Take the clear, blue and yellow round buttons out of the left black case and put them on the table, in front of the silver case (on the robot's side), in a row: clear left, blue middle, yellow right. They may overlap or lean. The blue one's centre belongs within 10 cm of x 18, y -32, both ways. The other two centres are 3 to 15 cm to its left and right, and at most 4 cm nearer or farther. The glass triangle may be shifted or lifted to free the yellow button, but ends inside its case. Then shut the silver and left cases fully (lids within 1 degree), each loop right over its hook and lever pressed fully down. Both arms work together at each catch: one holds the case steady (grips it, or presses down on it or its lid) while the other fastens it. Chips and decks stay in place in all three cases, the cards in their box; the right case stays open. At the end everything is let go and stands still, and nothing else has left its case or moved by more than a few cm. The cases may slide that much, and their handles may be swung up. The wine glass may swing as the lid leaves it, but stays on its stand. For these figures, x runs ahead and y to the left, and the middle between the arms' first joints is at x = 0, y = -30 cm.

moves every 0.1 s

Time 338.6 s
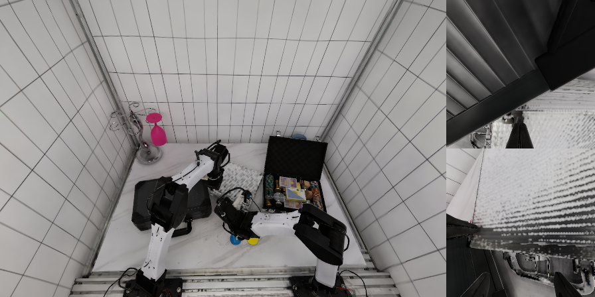C547 R511709355483560578573561469061 L500705375511599512529485595000

R503508498498500497500 L482550471482499510500
R501506499 L482550471482499510500
R500504499 L482550471482499509500
R499503500 L482550471482499509500
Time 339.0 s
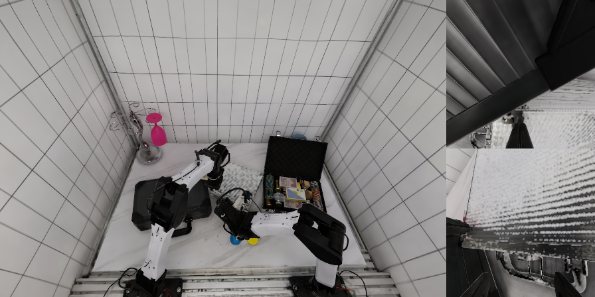C547 R512710355485561577575559468061 L500705375511599512529485595000

L482550471482499510500
L482550471482499510500
R498499500 L482550471482499509500
R498499500 L482550471482499510500
R498499501 L482550471482499510500
R499498501 L482550471482499510500
R499498501 L482550471482499509500
R499498501 L482550471482499509500
R499498501 L482550471482499509500
R499498501 L482550471482499510500
R497501503 L482550471482499510500
R496503504 L482550471482499509500
